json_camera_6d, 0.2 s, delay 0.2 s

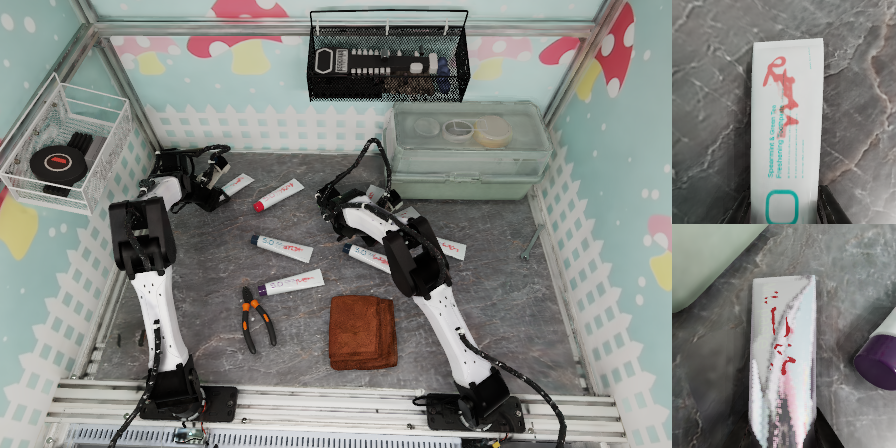R 134 8 1147, 62 6 78, 53 71 -47, 32. L -335 -81 1207, 37 4 93, 79 51 -34, 31. Camera 970, 0 -56 -83
{"right": {"position": [0.134, 0.008, 1.147], "rotation": [0.579, -0.704, -0.412, 0.525, 0.708, -0.471], "gripper": 0.032}, "left": {"position": [-0.335, -0.081, 1.207], "rotation": [0.482, -0.862, -0.158, 0.794, 0.506, -0.336], "gripper": 0.031}}

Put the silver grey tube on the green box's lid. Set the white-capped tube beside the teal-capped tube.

{"right": {"position": [0.125, -0.004, 1.113], "rotation": [0.611, -0.707, -0.355, 0.524, 0.698, -0.488], "gripper": 0.020}, "left": {"position": [-0.338, -0.089, 1.168], "rotation": [0.484, -0.866, -0.128, 0.799, 0.496, -0.340], "gripper": 0.020}}
